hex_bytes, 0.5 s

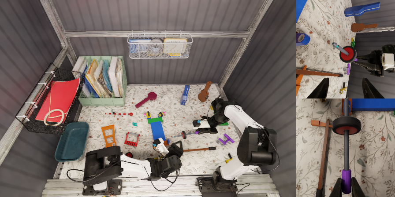R 306 784 375, -49 87 -10, -18 1 98, 13. L 161 770 282, 52 35 78, 32 -93 20, 51. Camera 894, 0 78 63, 100 0 0

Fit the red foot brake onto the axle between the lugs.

8077F780880D80D800FFFA566FA804A197A0BCBA8A
